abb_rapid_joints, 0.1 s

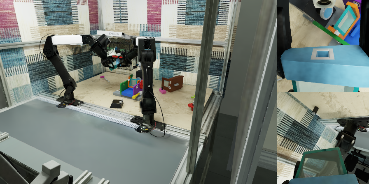R joints 38 107 105 -62 -53 89, 258 56 257, -29 80 -52, -71 -54 -44, 70. L joints -55 68 70 -53 -23 16, 237 94 246, 64 -24 -73, -71 -54 -45, 60. Camera -864 -705 576, 82 44 -37, 47 -88 0
T_ROB_R: MoveAbsJ [37.7,106.8,105.1,-62.1,-53.3,88.5], vmax, fine, tool0;
T_ROB_R: g_MoveTo 69.8;
T_ROB_L: MoveAbsJ [-54.5,67.8,70.1,-53.4,-23.1,15.9], vmax, fine, tool0;
T_ROB_L: g_MoveTo 59.8;

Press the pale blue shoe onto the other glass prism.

T_ROB_R: MoveAbsJ [38.1,106.9,104.0,-60.9,-53.7,89.0], vmax, fine, tool0;
T_ROB_R: g_MoveTo 56.0;
T_ROB_L: MoveAbsJ [-54.4,67.7,70.3,-52.8,-22.7,15.8], vmax, fine, tool0;
T_ROB_L: g_MoveTo 45.8;
